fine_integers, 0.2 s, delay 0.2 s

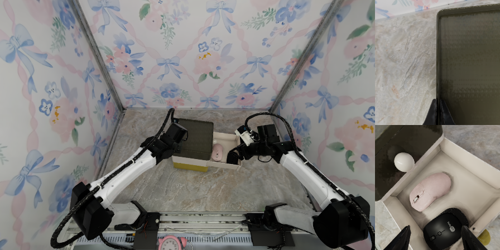R 289 -168 178, 39 55 -74, 59 -77 -25, 63. L 309 151 223, 69 -1 -72, -14 -98 -11, 5. Camera -112 85 859, 64 -1 -77, 0 -100 1
28919,-16760,17829,-24754,-7194,-7831,6347,30948,15118,22319,-28572,2633,-11448,462

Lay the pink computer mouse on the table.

30318,-11820,18602,-27744,-136,-7374,7476,30948,15117,22320,-28572,2635,-11448,0
